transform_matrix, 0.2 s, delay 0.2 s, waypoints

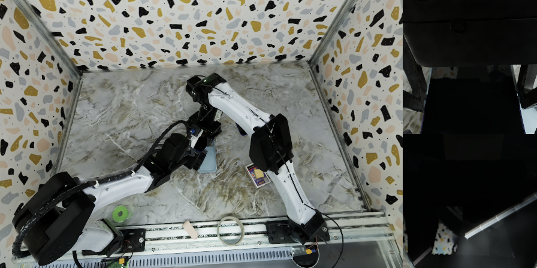R 331 2 70, -30 21 -93, -63 -78 2, 74. L 300 26 66, 60 -48 -64, -63 -77 -1, 88. Camera -8 10 775, 45 -1 -89, -5 -100 -1
right matrix: 0.720 -0.626 -0.299 0.331 -0.589 -0.780 0.212 0.002 -0.366 0.023 -0.930 0.070; gripper: 0.074
left matrix: 0.491 -0.635 0.597 0.300 -0.417 -0.773 -0.479 0.026 0.765 -0.014 -0.644 0.066; gripper: 0.088

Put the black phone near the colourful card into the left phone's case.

right matrix: 0.716 -0.628 -0.305 0.331 -0.591 -0.778 0.213 0.003 -0.371 0.028 -0.928 0.074; gripper: 0.034
left matrix: 0.487 -0.632 0.603 0.303 -0.398 -0.775 -0.491 0.025 0.777 -0.001 -0.629 0.075; gripper: 0.089
